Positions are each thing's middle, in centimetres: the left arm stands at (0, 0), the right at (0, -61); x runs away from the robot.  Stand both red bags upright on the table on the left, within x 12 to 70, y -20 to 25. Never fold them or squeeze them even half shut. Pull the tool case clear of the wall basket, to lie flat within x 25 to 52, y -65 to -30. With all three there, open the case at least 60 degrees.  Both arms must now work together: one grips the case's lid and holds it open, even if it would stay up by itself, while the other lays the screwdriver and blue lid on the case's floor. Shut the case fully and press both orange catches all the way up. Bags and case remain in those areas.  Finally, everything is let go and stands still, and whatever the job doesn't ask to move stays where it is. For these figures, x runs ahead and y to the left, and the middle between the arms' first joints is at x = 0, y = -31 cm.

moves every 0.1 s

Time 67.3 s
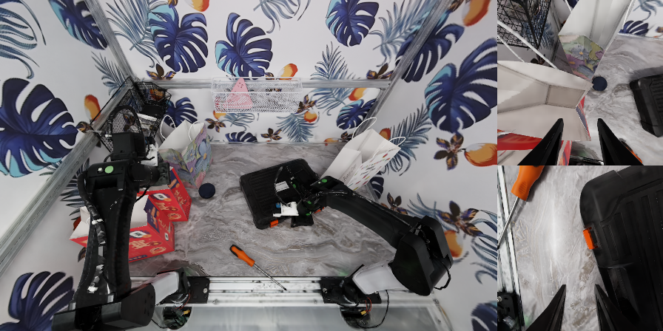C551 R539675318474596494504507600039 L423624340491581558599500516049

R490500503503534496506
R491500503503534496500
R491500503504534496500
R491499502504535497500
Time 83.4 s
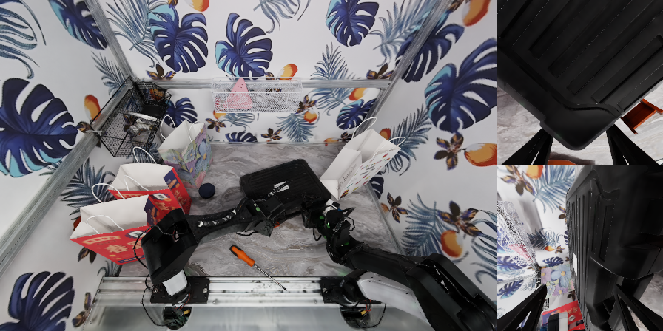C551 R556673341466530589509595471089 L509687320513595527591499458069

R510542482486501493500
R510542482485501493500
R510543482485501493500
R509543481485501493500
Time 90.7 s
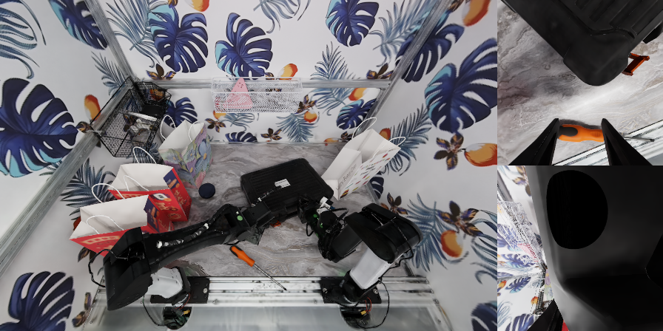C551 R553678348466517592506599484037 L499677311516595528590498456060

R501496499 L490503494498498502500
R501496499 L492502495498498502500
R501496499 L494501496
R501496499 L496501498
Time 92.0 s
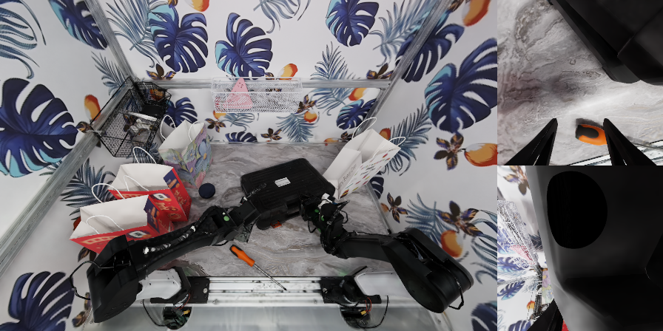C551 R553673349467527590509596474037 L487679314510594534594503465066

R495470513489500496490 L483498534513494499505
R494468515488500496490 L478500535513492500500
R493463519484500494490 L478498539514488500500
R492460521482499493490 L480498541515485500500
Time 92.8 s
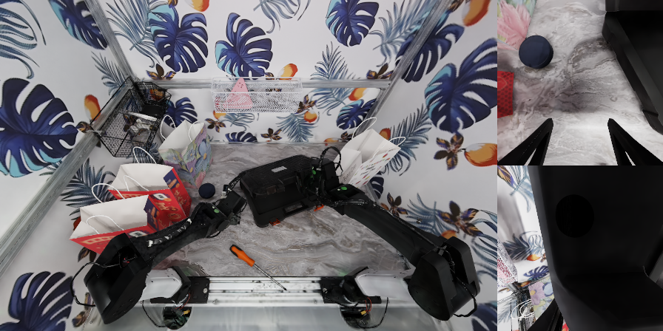C551 R548653362474564572522577440037 L472681333494584554600509497078

R491469523482500494514 L481502539514475500505
R492472522484500495506 L481499540514474500500
R491475523489500497508 L480495542516474499506
R491471525495500499500 L479493543517474499500
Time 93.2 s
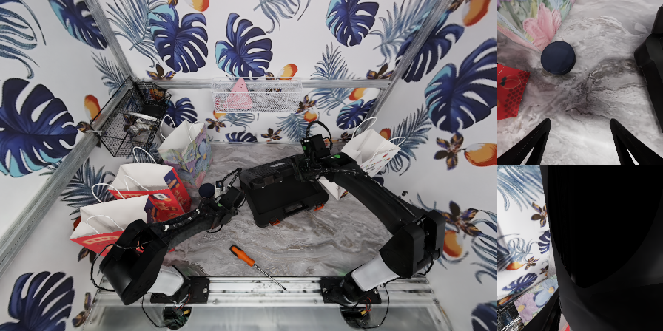C551 R546649368480580557528560425044 L465684342478579557597511523084

R489466530500500502500 L477492542519475499506
R487465534503500503500 L475492540519476500500
R489469529506500504500 L483491531516483500500
R489471528506500504500 L484491529515485500505
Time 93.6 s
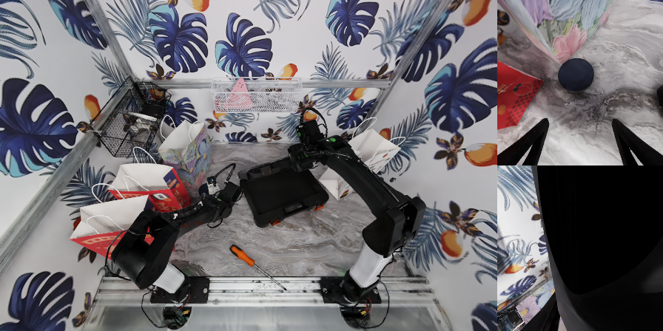C551 R544644374481583552529555422045 L458684349465571561590507543089

R490474526506500503500 L485491528515486500505
R489473529506500503500 L483493527514486501500
R491476525507500504500 L486493524512488501500
R492477523507500504500 L493492519509493500500
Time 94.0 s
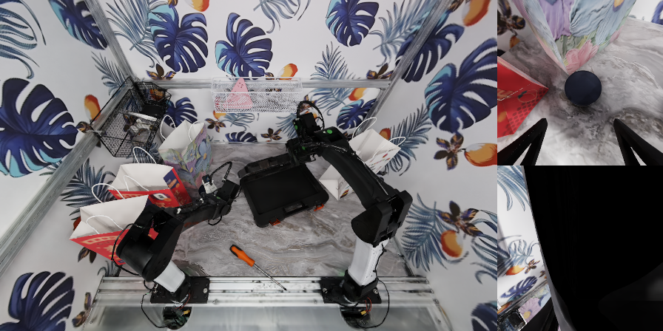C551 R542642378482584550530554421045 L453684354457565563584504554092

R492478522507500504500 L498492515507496500500
R492478523507500504500 L500494512505497500500
R492478523508500504500 L500495511504498500500
R492480522507500504500 L500495510504498500500
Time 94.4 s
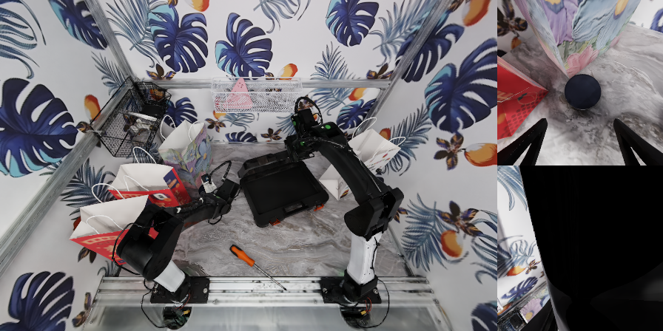C551 R541640381482585550530553420045 L453683355457564563584502555092

R492480522507500504500 L500496510503498501500
R493481521507500504500 L500497509503498501500
R494483517507500504460 L499498506
R495485514507500504460 L499499502
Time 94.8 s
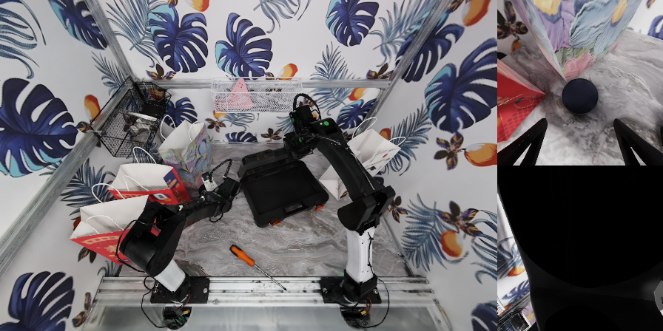C551 R540639384482585549530552420036 L453682357455562564583501556092

R495484514508500504465
R495484514508500504465
R495484514508500504465
R495484514508500504490
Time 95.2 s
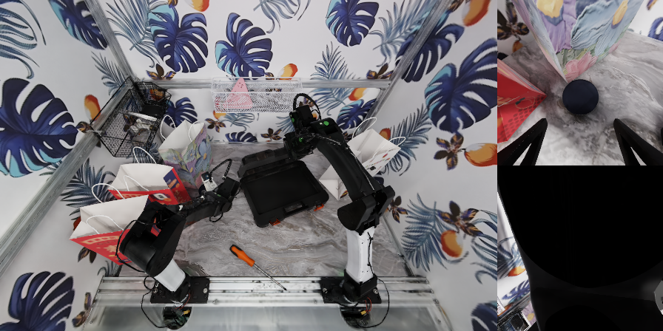C551 R540639384483585549530552420036 L452682357455562565582501557092

R495485513508500504490
R496485513508500504490
R496485513507500504490
R496485513507500504490
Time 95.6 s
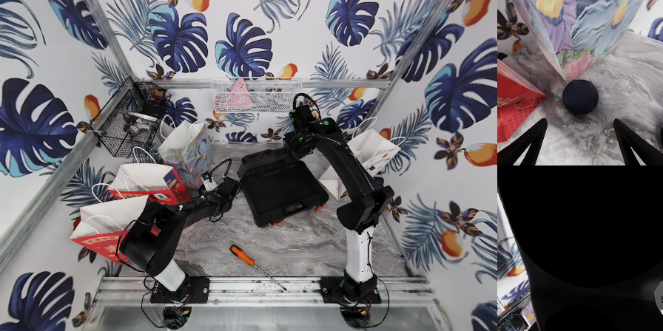C551 R540639384483585549530552420036 L452682357455562565582501557092

R496485512507500504490
R497486512508500504490
R497486512508501504490
R497486512508501504490 L497515503
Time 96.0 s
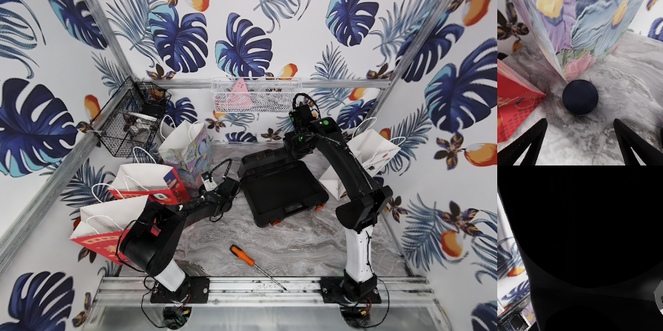C551 R540639384483586549530552420036 L452682357455562565582501557092

R497486512508500504490 L494529507
R497486512508500504490 L494529506
R497486512508500504490 L493533504
R496486512508500504490 L496530504
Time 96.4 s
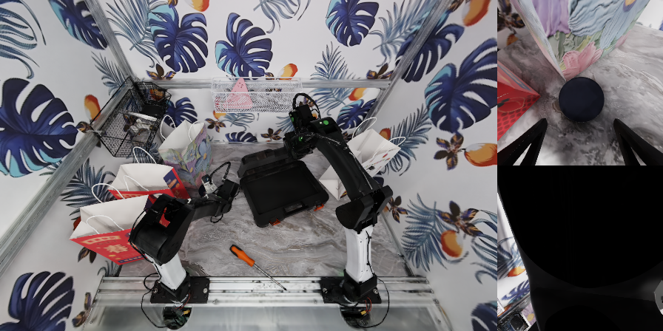C551 R540639384483586549530552420036 L451689359453562564581501558092

R497486512508500504490 L498525504
R497486512508501504490 L496520504
R496486512508500504490 L496513507500503498500
R497486512508500504490 L493510510499503499500
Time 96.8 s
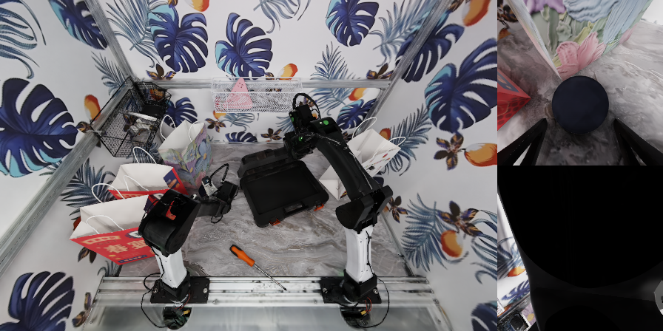C551 R540639384483586549530552420036 L449695362453561564581500559092

R497486512508500504490 L492510510498503499500
R497486512508500504490 L494508508498503500500
R497486512508500504490 L497505508499504499500
R497486512508500504490 L498504508498504499500
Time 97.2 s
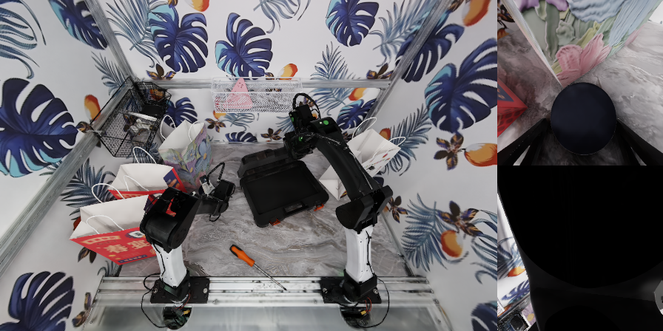C551 R540639384483586549530552420036 L446697365453561564581500559092

R497486512508500504490 L498504508498504499500
R497486512508500504490 L498504508498503499500
R497486512508500504490 L498505508498503499500
R497486512508500504490 L498505508498503499500
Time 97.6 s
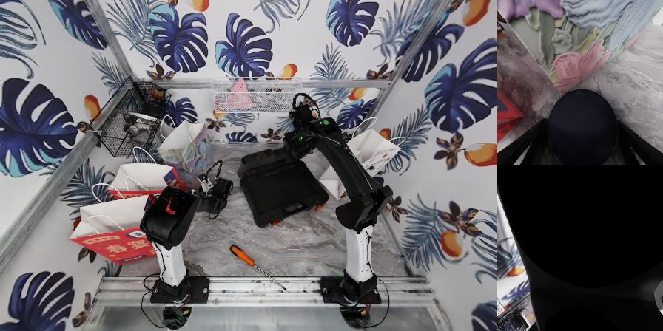C551 R540639384483586549530552420036 L445697367453561564581500559092

R497486512508500504490 L499505505498504500500
R497486512508500504490 L501505502498504500500
R497486512508500504490 L502505500498504499500
R496486512508500504490 L502505499498503499500
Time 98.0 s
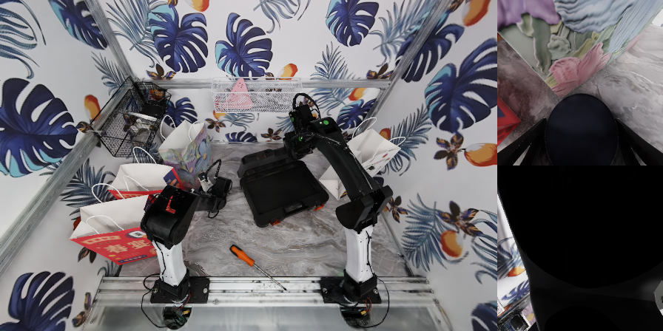C551 R540639384483586549530552420036 L444697368454560565581500558092

R497486512508500504490 L502505499498503499500
R497486512508500504490 L502505499498503499500
R497486512508500504490 L501505499498502499460
R497486512508500504490 L501505498498502500460
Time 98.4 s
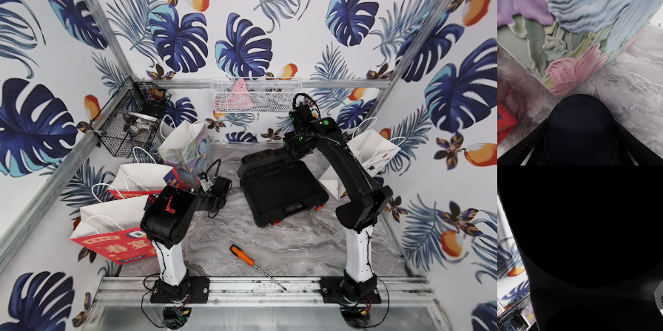C551 R540639384483586549530552420036 L445697369455561565582499557082

R497486512508500504490 L501505497498501500460
R497486512508500504490 L500505497498501500460
R497486512508500504490 L500504496498500500460
R497486512508500504490 L500504496
R497486512508501504490 L500504496
R497486512508500504490 L500504496
R497486512508500504490 L500504497
R497486512508500504490 L500504497
R497486512508500504490 L500504497
R497486512508500504490 L499504497
R497486512508500504490 L499504497
R497486512508500504490 L499504497
R497486512508500504490 L499503497
R497486512508500504490 L500503497
R497486512508500504490 L501488495
R497486512508500504490 L503474493
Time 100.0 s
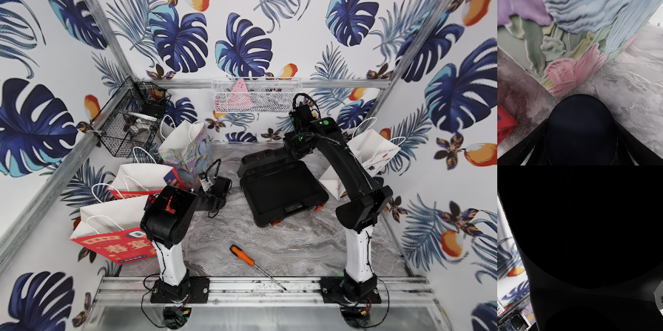C551 R540639384483586549530552420036 L445697368455561565582500557082

R497486512508500504490 L504460491
R497486512508500504490 L505447493
R497486512508500504490 L519441496504504499490
R497486512508500504490 L531437498508508498490
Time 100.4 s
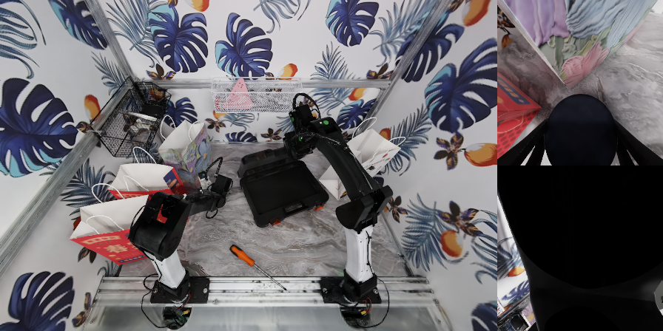C551 R540639384483586549530552420036 L445691363455567560583506555082

R497486512508500504490 L541448496509512498490
R497486512508500504490 L544459495508513498490
R497486512508500504490 L542467496508513498490
R497486512508500504490 L541470495508515498490
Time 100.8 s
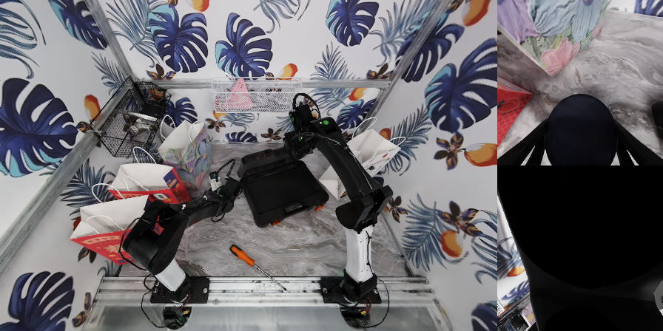C551 R540639384483586549530552420036 L460685357467568565591507540082

R497486512508500504490 L542468495509516497490
R497486512508500504490 L539468497509515497490
R497486512508500504490 L539467498509518496490
R497486512508500504490 L539467498508522496490
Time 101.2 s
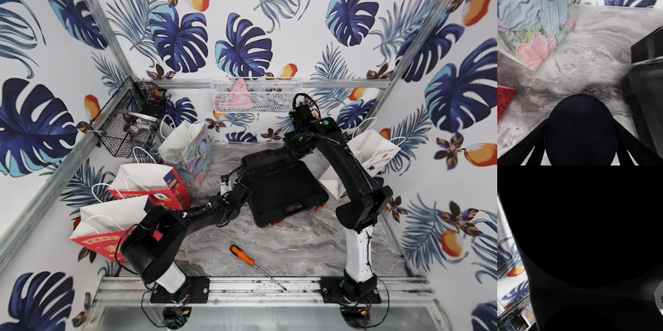C551 R540639384483586549530552420036 L472684352479570568597507523082

R497486512508500504490 L537466499509525496490
R497486512508500504490 L537463503510527494490
R497486512508500504490 L534463507510528494490
R497486512508500504490 L531462508510529493490
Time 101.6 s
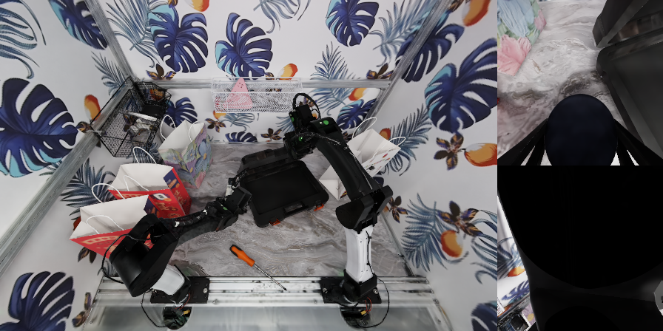C551 R540639384483586549530552420036 L479683347498573569600506497082

R497486512508500504490 L531462510510529493490
R497486512508500504490 L531462511510530493490
R497486512508500504490 L533463513511530493490
R497486512508500504490 L535463513511530493490
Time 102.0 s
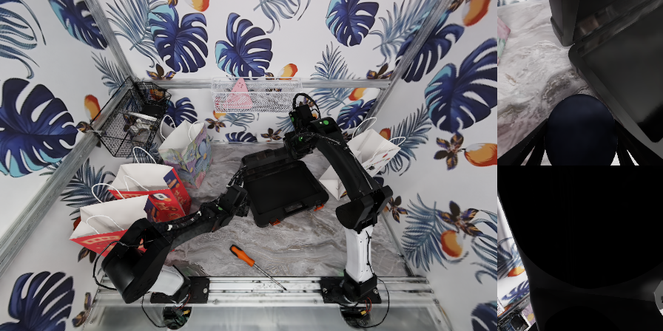C551 R540639384483586549530552420036 L485683346516575564596502473082

R497486512508500504490 L541465514511530492490
R497486512508500504490 L545465517512530492490
R497486512508500504490 L552467523512530492490
R497486512508500504490 L557468528512531491490
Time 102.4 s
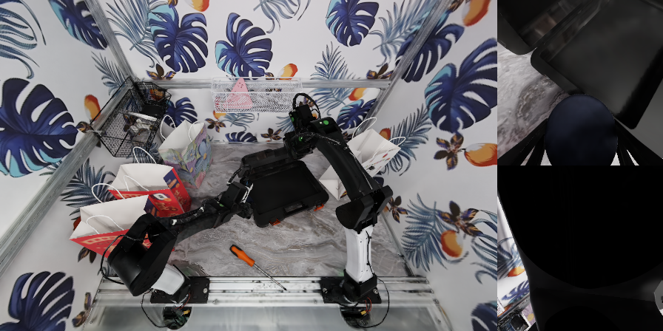C551 R540639384483586549530552420036 L495684346537577552583498445082

R497486512508500504490 L553475536513524491490
R497486512508500504490 L545483540513518492490
R497486512508500504490 L536489542514511493490
R497486512508500504490 L528494542512506494490
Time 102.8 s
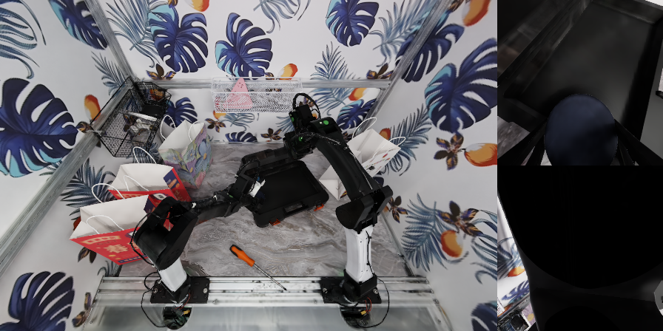C551 R540639384483586549530552420036 L506686353548574547573496432082

R497486512508500504490 L518492531511503495490
R497486512508500504490 L515495529509502496490
R497486512508500504490 L512497526507501497490
R497486512508500504490 L510494526507500498490
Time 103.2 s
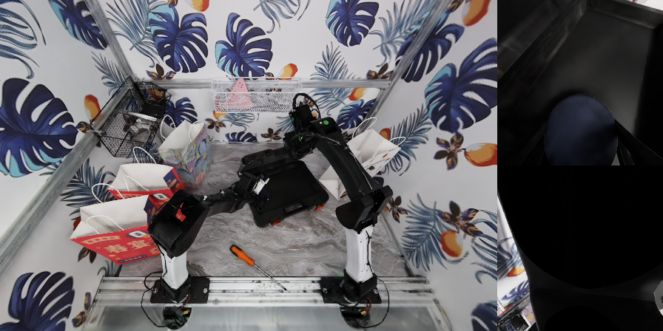C551 R540639384483586549530552420036 L513690359552571548570497429082

R497486512508500504490 L508495524506499498490
R497486512508500504490 L506496521505498498490
R497486512508500504490 L506498521505498498490
R497486512508500504490 L504498519504498498490
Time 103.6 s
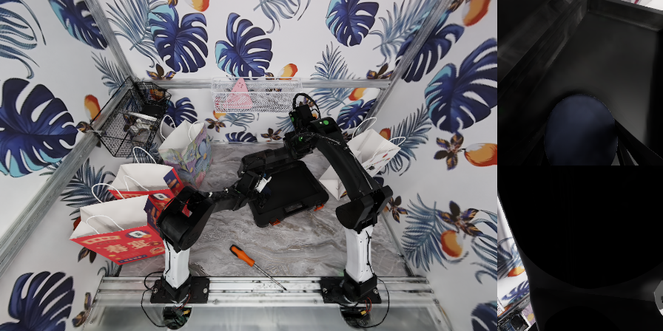C551 R540639384483586549530552420036 L515691363553570548569498428082

R497486512508500504490 L502497516504497498490
R497486512508500504490 L500498513503497499490
R497486512508500504490 L500501511503497499490
R497486512508500504490 L500503511502497499490
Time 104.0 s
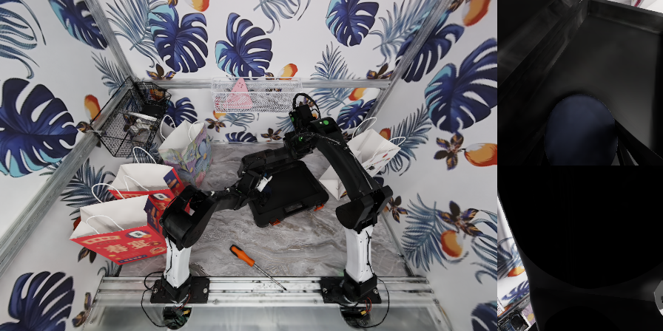C551 R540639384483586549530552420036 L516692365554568550569498428082

R497486512508500504490 L500506511502497499490
R497486512508500504490 L498506509501497500490
R497486512508500504490 L497505507500497500490
R497486512508500504490 L495505505500497501490
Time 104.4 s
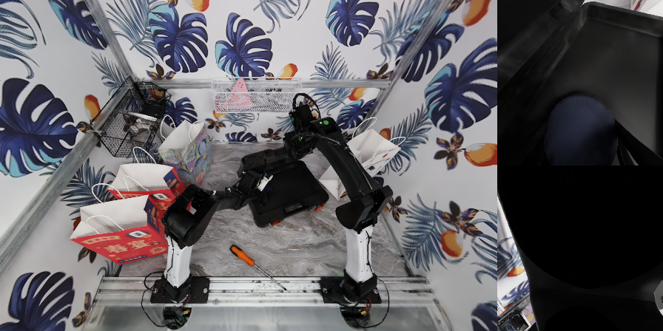C551 R540639384483586549530552420036 L517692366555567551569499428082

R497486512508500504490 L495505505499497501490
R497486512508500504490 L495505504499497501490
R497486512508500504490 L495505505499497501490
R497486512508500504490 L495505505499497501490
R497486512508500504490 L495505504499497501490
R497486512508500504490 L495505504499497501490
R497486512508500504490 L495505504499497501490
R497486512508500504490 L495505504499497501490
R497486512508500504490 L495505504499497501514
R497486512508500504490 L495505504499497501512
R497486512508500504490 L495505503499497501511
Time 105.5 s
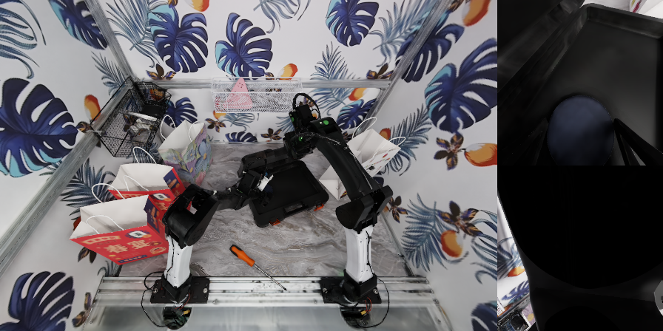C551 R540639384483586549530552420036 L518692366555566551569498428092

R497486512508500504490 L493505503499497502500
R497486512508500504490 L494505503499497502500
R497486512508500504490 L494505503499497502500
R497486512508500504490 L489493499499497502500
R497486512508500504490 L484480495499497502500
R497486512508500504490 L478467481499497501500
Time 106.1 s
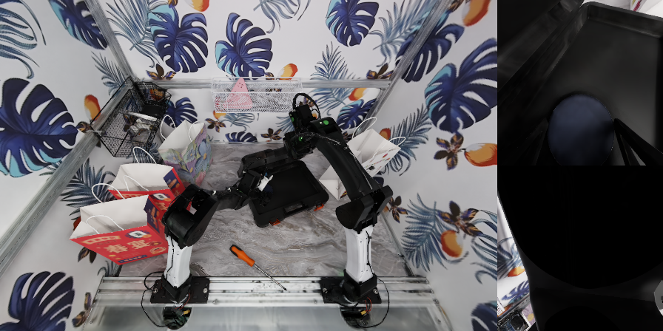C551 R540639384483586549530552420036 L517692365554568550569498428092

R497486512508500504490 L474456468
R497486512508500504490 L476454463502501500500
R497486512508500504490 L484453466504505499500
R497486512508500504490 L490454469507508499500
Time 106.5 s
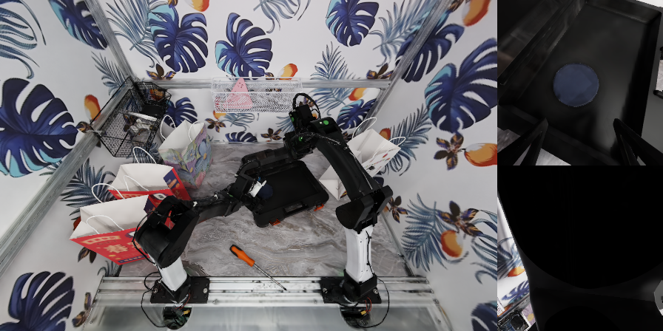C551 R540639384483586549530552420036 L507686352550574545570496429092

R497486512508500504490 L494455467508516499496
R497486512508500504490 L496455465509523499500
R497486512508500504490 L502458478510520498500
R497486512508500504490 L501462478510523498495
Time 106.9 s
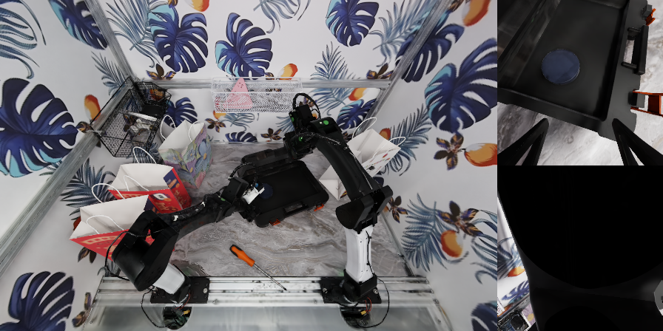C551 R540639384483586549530552420036 L503681340554577535559496419088

R497486512508500504490 L498466475509525498495
R497486512508500504490 L493468469509529499494
R497486512508500504490 L493468466509532498500
R497486512508500504490 L492474466509533498493
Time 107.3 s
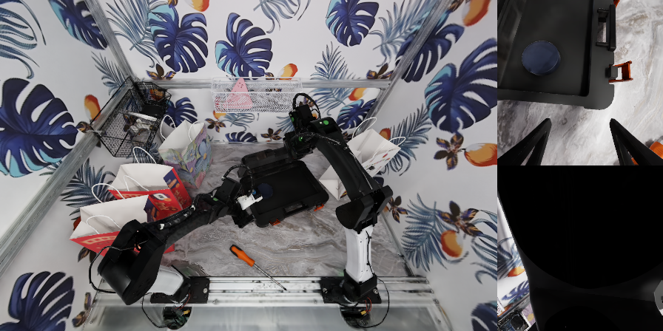C551 R540639384483586549530552420036 L498679330557580520539495408081

R497486512508500504490 L490480465509534499495
R497486512508500504490 L488485465509535499493
R497486512508500504490 L488485465509535498495
R497486512508500504490 L489484466509535497494
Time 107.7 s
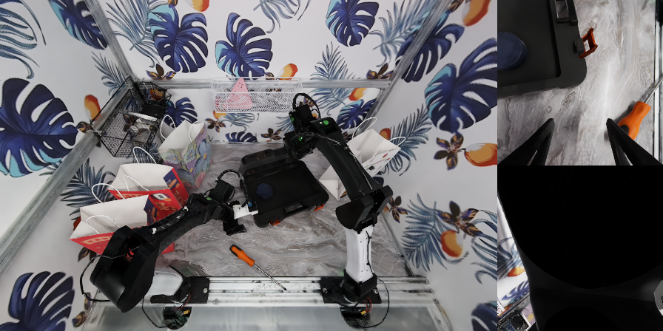C551 R540639384483586549530552420036 L493681320557582504516493401073

R497486512508500504490 L490484466509535496500
R497486512508500504490 L491483467509535496494
R497486512508500504490 L491482469509535495500
R497486512508500504490 L496481480510526494500
